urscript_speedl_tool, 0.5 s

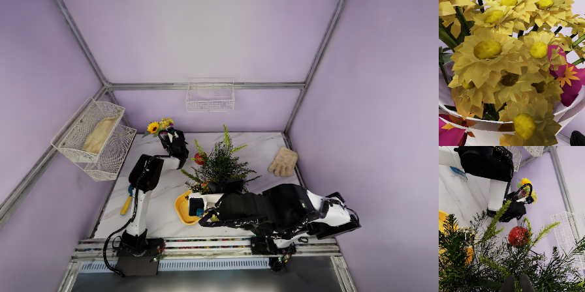R -21 443 218, -62 42 66, 14 -77 62, 4. L -310 731 700, -62 -1 79, 79 0 62, 91. Camera 899, 0 77 64, 100 0 0

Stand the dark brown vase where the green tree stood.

speedl(in_tool([0.000, 0.000, 0.000, 0.00, 0.00, 0.00]), a=5) # right
rq_move(255) # right
speedl(in_tool([-0.001, 0.000, 0.014, 0.01, -0.01, 0.00]), a=5) # left
rq_move(115) # left
